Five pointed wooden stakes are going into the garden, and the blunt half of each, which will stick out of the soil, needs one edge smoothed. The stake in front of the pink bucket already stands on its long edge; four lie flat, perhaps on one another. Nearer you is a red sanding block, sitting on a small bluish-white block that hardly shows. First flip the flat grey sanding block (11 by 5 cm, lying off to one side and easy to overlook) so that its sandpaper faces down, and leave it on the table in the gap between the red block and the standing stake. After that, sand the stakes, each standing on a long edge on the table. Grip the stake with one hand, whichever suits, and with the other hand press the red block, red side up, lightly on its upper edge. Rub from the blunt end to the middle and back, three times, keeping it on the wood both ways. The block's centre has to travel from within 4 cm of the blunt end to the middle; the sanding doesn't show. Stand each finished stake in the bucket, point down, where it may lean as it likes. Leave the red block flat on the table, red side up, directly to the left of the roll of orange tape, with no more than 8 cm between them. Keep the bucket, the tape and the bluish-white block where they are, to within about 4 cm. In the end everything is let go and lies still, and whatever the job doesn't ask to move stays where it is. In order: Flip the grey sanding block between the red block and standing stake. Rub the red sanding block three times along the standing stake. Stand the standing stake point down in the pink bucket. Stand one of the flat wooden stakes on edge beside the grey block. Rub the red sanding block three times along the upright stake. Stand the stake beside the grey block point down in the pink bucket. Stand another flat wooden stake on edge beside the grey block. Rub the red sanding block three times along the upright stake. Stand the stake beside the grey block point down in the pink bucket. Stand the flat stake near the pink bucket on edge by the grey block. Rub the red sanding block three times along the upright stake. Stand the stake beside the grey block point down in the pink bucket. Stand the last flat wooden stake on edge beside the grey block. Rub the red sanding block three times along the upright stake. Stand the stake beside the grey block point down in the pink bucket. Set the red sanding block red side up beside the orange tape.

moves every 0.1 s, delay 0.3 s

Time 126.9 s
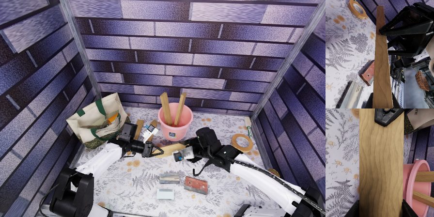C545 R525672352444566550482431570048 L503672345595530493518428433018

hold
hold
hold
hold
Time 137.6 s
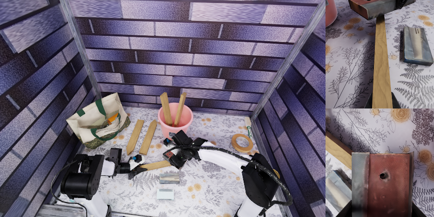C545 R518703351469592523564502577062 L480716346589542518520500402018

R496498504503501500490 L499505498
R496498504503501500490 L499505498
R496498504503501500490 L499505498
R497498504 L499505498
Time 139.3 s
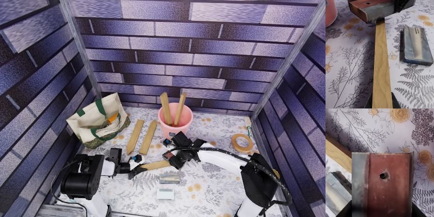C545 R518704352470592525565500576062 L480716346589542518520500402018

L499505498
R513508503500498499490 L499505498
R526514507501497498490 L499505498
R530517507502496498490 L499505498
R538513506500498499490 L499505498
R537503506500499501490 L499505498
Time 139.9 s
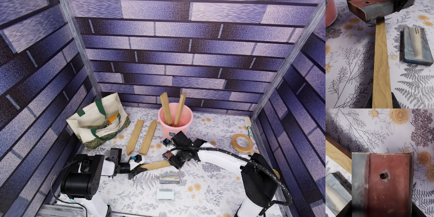C545 R519704353469592526564500577062 L480716346589542518520500402018

R538502504 L499505498
R512501496499502501490 L499505498
R483501488499502503490 L499505498
R472501485498502503490 L499505498
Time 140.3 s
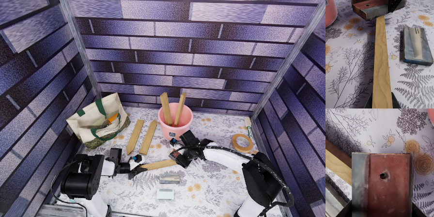C545 R529708356470592526565500576062 L480716346589542518520500402018

R465501485498502503490 L499505498
R464501490498503502490 L499505498
R459502489499502502490 L499505498
R458502488 L499505498
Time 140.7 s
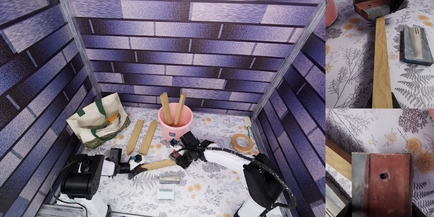C545 R526708354469592526565501576062 L480716346589542518520500402018

R459502488 L499505498
R460503488498503500490 L499505498
R461503488498503500490 L499505498
R464504487498503499490 L499505498
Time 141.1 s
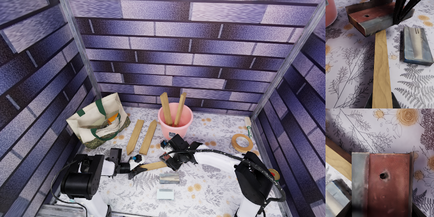C545 R512708351468591526565501576062 L480716346589542518520500402018

R467503488498501498490 L499505498
R467503488499500498490 L499505498
R495503496500499497490 L499505498
R523504502500499495490 L499505498
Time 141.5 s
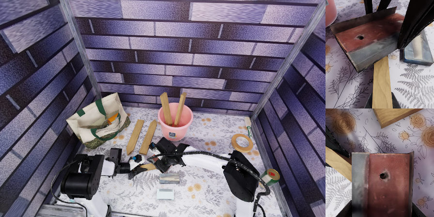C545 R497708349467591526564502576062 L480716346589542518520500402018

R537504506500499495490 L499505498
R549504508500499494490 L499505498
R554504508499500494490 L499505498
R557504507499499495490 L499505498
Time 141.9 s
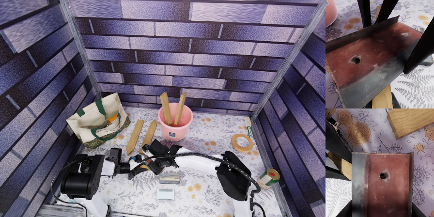C545 R492708347466590526563501578062 L480716346589542518520500402018

R557504506499499496490 L499505498
R555503506499498497490 L499505498
R553503505499497497490 L499505498
R551503504499497497490 L499505498
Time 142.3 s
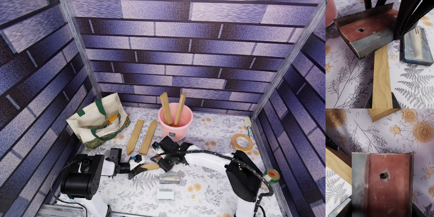C545 R505708351469591526564500577062 L480716346589542518520500402018

R550503503499496497490 L499505498
R548502503499498498490 L499505498
R546502503498500499490 L499505498
R518502495498501501490 L499505498
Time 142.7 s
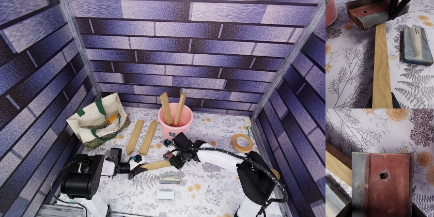C545 R520708355469591526565500576062 L480716346589542518520500402018

R489501488497502502490 L499505498
R474501483497501503490 L499505498
R465501483498501503490 L499505498
R464501488498502503490 L499505498
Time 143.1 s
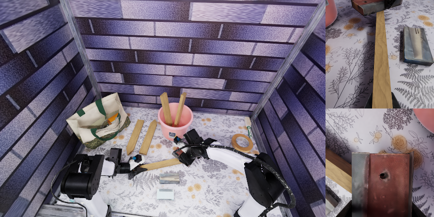C545 R531708358471592527567499574062 L480716346589542518520500402018

R460502489499502502490 L499505498
R458502489 L499505498
R458502488 L499505498
R459503488498503500490 L499505498
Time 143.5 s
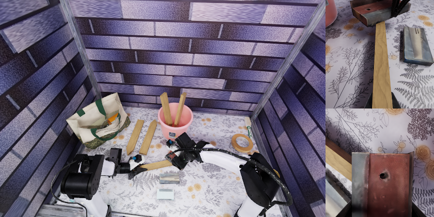C545 R520708353468591526565501576062 L480716346589542518520500402018

R461503488498503499490 L499505498
R464504488498503499490 L499505498
R467503488499501498490 L499505498
R469503488 L499505498
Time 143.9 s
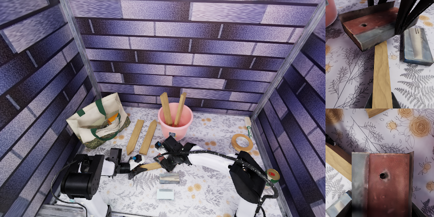C545 R504708350467591526565502576062 L480716346589542518520500402018

R496503496500499496490 L499505498
R523504503500499495490 L499505498
R537504506500499494490 L499505498
R548504508500499494490 L499505498
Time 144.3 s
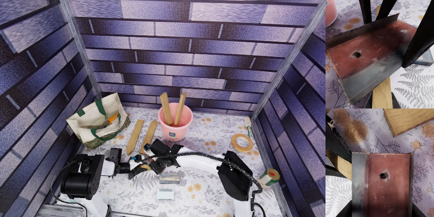C545 R491708347466590526563502577062 L480716346589542518520500402018

R554504508500499494490 L499505498
R557503507499499495490 L499505498
R557503507499499496490 L499505498
R555503506499498497490 L499505498
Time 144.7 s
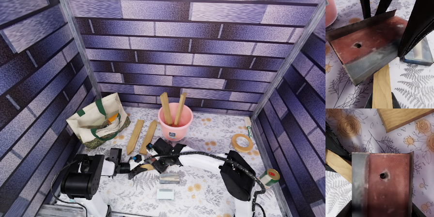C545 R498708349468591526563500578062 L480716346589542518520500402018

R553503505499497497490 L499505498
R552503504499497497490 L499505498
R551503503499497497490 L499505498
R548502502499498498490 L499505498
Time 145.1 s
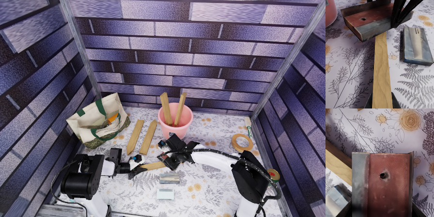C545 R513708353469591526564500577062 L480716346589542518520500402018

R546502503498500499490 L499505498
R517502496498501501490 L499505498
R489502488497501502490 L499505498
R474502483497501503490 L499505498
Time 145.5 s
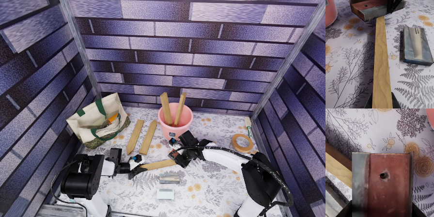C545 R528708356470591527565499576062 L480716346589542518520500402018

R465502483498501503490 L499505498
R464501488498502502490 L499505498
R460501489499502502490 L499505498
R458502488 L499505498
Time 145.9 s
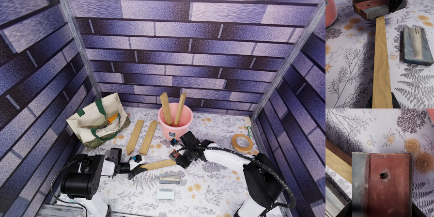C545 R526708354469591526566501576062 L480716346589542518520500402018

R459502488499503500490 L499505498
R460502489498503500490 L499505498
R462503488498503499490 L499505498
R465503488498503499490 L499505498
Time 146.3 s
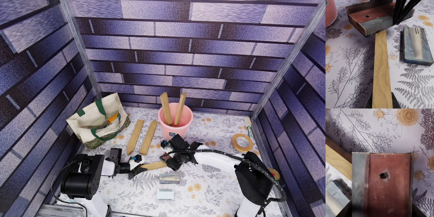C545 R512708351468591526565501576062 L480716346589542518520500402018

R467503488499502498490 L499505498
R468503489499500498490 L499505498
R496503496500500496490 L499505498
R524503504501499495490 L499505498
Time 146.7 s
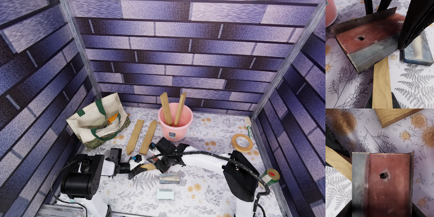C545 R497708348466591525564503577062 L480716346589542518520500402018

R537504505500499495490 L499505498
R549504507500499494490 L499505498
R554503509499500494490 L499505498
R556503508499499495490 L499505498
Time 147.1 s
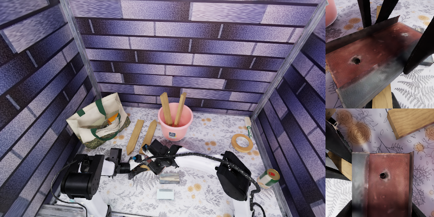C545 R492708347466591526563501578062 L480716346589542518520500402018

R556503507499498496490 L499505498
R555503505499497497490 L499505498
R553503504499497497490 L499505498
R552503504499497497490 L499505498
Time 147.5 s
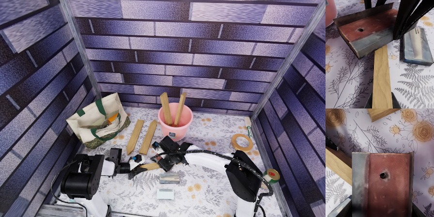C545 R506708351469591526564500577062 L480716346589542518520500402018

R550503503499497497490 L499505498
R548503502499498498490 L499505498
R547503500498498498490 L499505498
R533501493496499498490 L499505498
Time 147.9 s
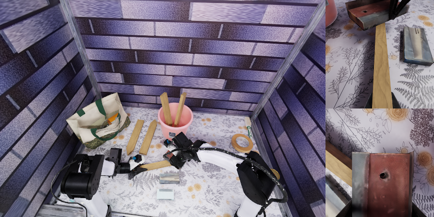C545 R520708355469591526564500576062 L480716346589542518520500402018

R520500486494499498490 L499505498
R508478487496498500490 L499505498
R502455491499498501490 L499505498
R500456495 L499505498
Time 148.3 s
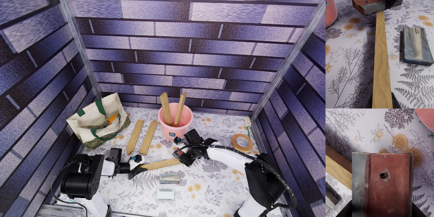C545 R533708358471592527566499575062 L480716346589542518520500402018

R500467496501498502490 L499505498
R504490490 L499505498
R506502488496498499490 L499505498
R504501490498498500490 L499505498
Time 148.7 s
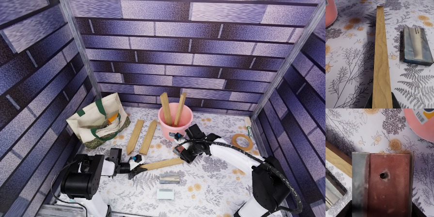C545 R532698358470591528566499575062 L480716346589542518520500402018

R503500492 L499505498
R503499493 L499505498
R502499494 L499505498
R501499497 L499505498
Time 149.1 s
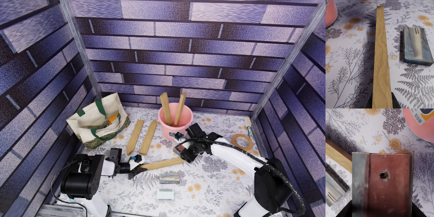C545 R533697357470592526566499575062 L480716346589542518520500402018

L499505498
L499505498
L499505498
L499505498
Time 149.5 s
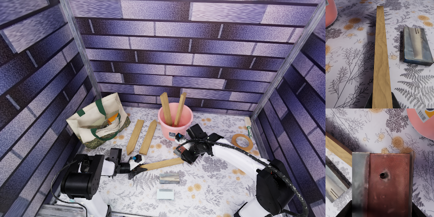C545 R533696355470592525565500576062 L480716346589542518520500402018

L499505498
R500500496500497500490 L499504498
R500500490500495500490 L499503498
R502501479500489500490 L499502498498500501509
R503501470500486500490 L499500497
R504501461500482500490 L499498498498500501521
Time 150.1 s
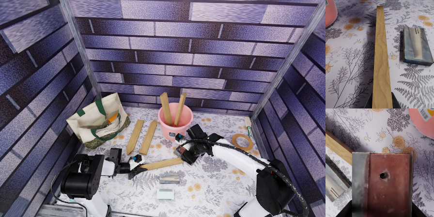C545 R534697355469592525564501577062 L480716346589542518520500402018

R503502456500480500490 L499496497498500501521
R503502461500481500490 L500492499500501500512
R503504460499481500490 L501485504503501499519
R503506458500480500490 L501480507505501498518
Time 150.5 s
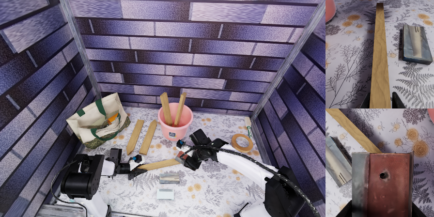C545 R535697345466592521553500584062 L479717345588545517521496402032

R504506460499481500490 L502477509507501498510
R503510460500480500490 L504475513507500501500
R502514461501479501490 L506474515506500503500
R501514468500482501490 L507476516507500503500
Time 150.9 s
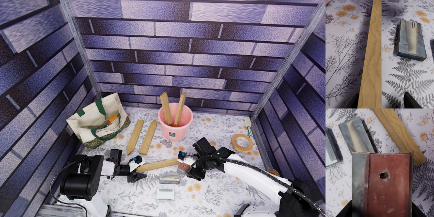C545 R537698332463591515537500593062 L479719342587548514522489403055

R499519473501483502490 L511478516505499507500
R496523478502483502490 L515481516503499511500
R497532478501484502490 L523481518502499516500
R497534483501487502490 L526481521502499519500
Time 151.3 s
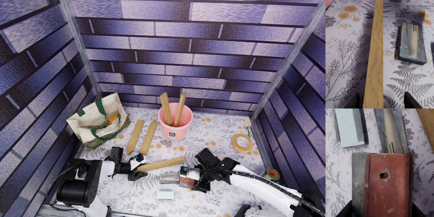C545 R538702320460591508518499598062 L480716343584552515523490403056

R496529491501492502490 L529484520501498521505
R495525495501495502490 L530485519500498523505
R494518498500497501490 L530487518499498523505
R496514499 L530491517497498523500
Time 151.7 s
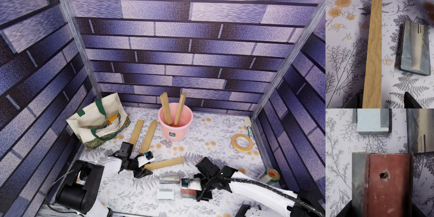C545 R540713313460592502505500600062 L488715344573567511522492403057

R496508499499498500490 L529496515496498523500
R498506498 L530498513496498523500
R498504498 L531499512497499523500
R499504497 L531500512497499523500
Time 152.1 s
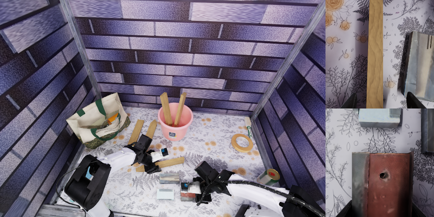C545 R540718312460592502502499600062 L499713348554584508522495403062

R499504497 L531502512497499521500
R499504497 L531503512497499520500
R499504496497499499490 L528502510498499515500
R500504495497499499490 L526500509499500512500
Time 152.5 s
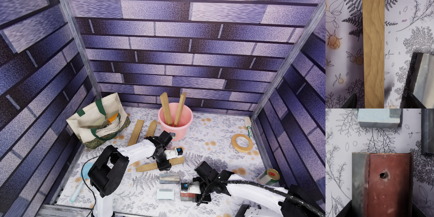C545 R540719312460592502502499600062 L510716350531595503521496402062

R501501495497500498514 L522496508500500506500
R503497495497500498500 L521493510
R504489494497500498524 L515491507
R504480495497500498513 L511490506502501498500
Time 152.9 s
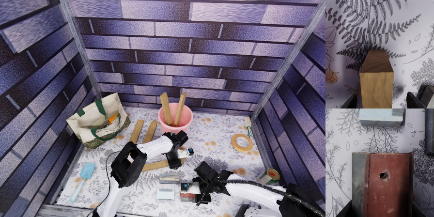C545 R540719312460592500501500600063 L520720353513599501521498402062

R502480498498500499507 L509490504502501497500
R500480499 L510490504502501496500
R502484498 L511490505503501495500
R502484498 L512490505503501495500
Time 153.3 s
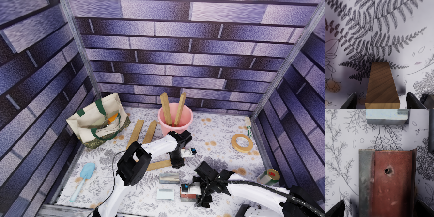C545 R540717311461592499501502600086 L522720354509600500522498402062

R501484500 L511491505503501495500
R500486500500501500500 L510491505502501496500
R500487501 L507494504501501496500
R499487502501501501500 L504496502
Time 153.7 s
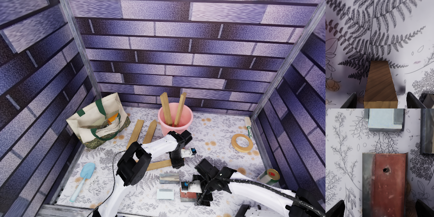C545 R540713311462592498501503600087 L522720354509600500522498402062

R497486503
R497487504501501501500
R498490503
R499493502
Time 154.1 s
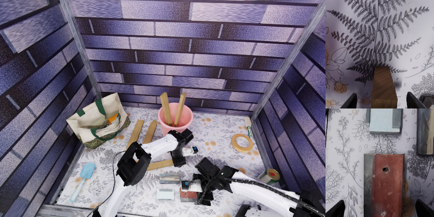C545 R540710311461592498501502600087 L525718355513599502521499402062

R500494501
R500494501
R500494501
R499494502
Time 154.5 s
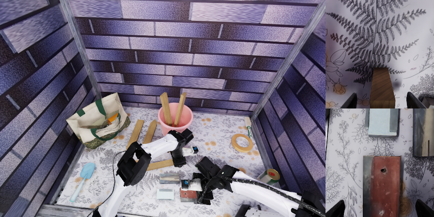C545 R539709311460592499501501600087 L525718355513599502521499402062

R499495502
R500497501
hold
hold
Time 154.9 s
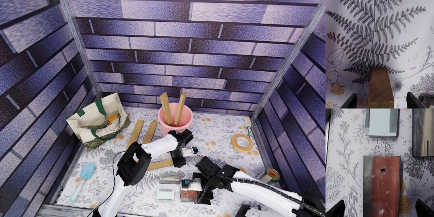C545 R539708311460592499501501600087 L525718355513599501520498402062

L500498500
hold
L500498500
hold
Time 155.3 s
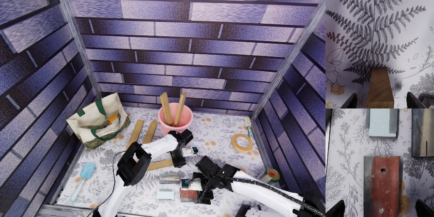C545 R539707311460592499501501600087 L525719355513599501520498402062

hold
hold
L500498500
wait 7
R500499500
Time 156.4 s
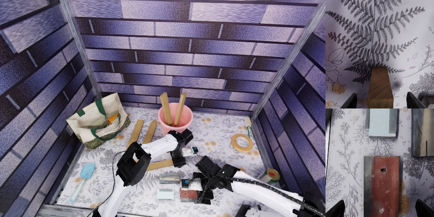C545 R539707311460592499501502600087 L525718355513599501520499402062

R500498500500500501500
R500497501499500502500 L500500500500500501460
R500496501497500503500 L500500500500499501460
R500495502496501504500 L500495500501499500460
R500493501495500505500 L499491500501498499477
R501493500494500505500 L497479499503497497484
R501493500493500505500 L496468498504496495484
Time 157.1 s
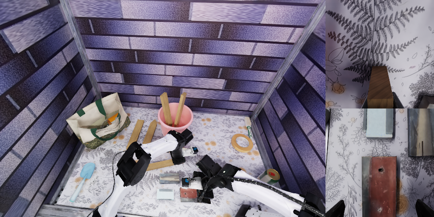C545 R539706312459591500503501600087 L525718355513599501520498402020

R501494499493499505500 L496457499506494492484
R500495498493499504500 L498452502507493490490
R500497496494498504500 L498457502506493491490
R500497496494498504500 L498460506506493490490
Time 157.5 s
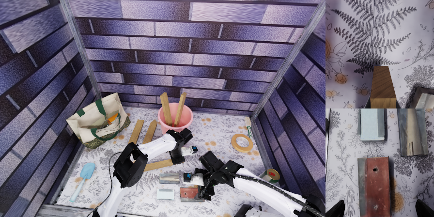C545 R540703315454589499507504600087 L524712354516599504522500402018

R500497497494499504500 L496462509506492490490
R500496498494499504500 L495460510506492489490
R499498496495498503500 L498471509505494492490
R500498496495498503500 L500469512506494490490
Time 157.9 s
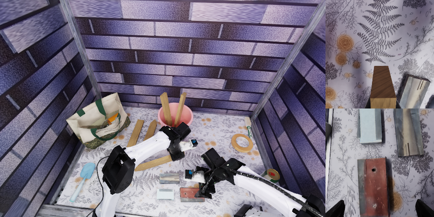C545 R540702316451587497508508599087 L523697354525596512527505404018

R500498496494499503500 L501467515507493489490
R500497498494499504500 L501459519509492486490
R499498497495499503500 L502465517508493488490
R499498496495498503500 L503461518509493487490
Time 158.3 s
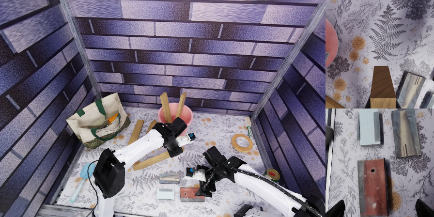C545 R541700317449586496510510599087 L521687356532593518533507406018

R500497497494499504500 L503460519509493487490
R500496498494499504500 L503454523510492485490
R500498497495499503500 L504459521510494487490
R499497496495498503500 L505453522511493485490
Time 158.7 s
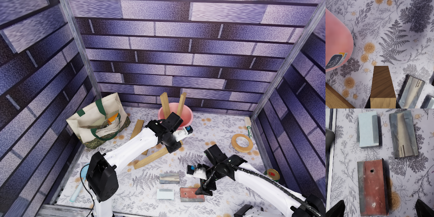C545 R541699318447585495511513599087 L520677359539588526540509409018

R499497497494499504500 L505449522512493484490
R500496498494500504500 L504444524513492483490
R499498496495499504500 L505451522512494485490
R499498496495499504500 L505449522512494485490
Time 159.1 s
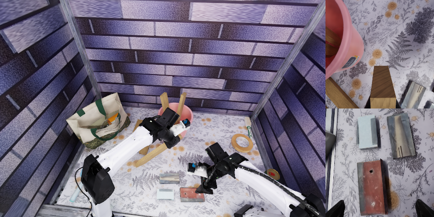C545 R541698319445583494512515598087 L519669362545583534546511412018

R499497497494499504500 L504447523512493484490
R499496498494499505500 L502442525514492483490
R499497497495499504500 L503450521512493485490
R499497496495499504500 L502446520513493485490
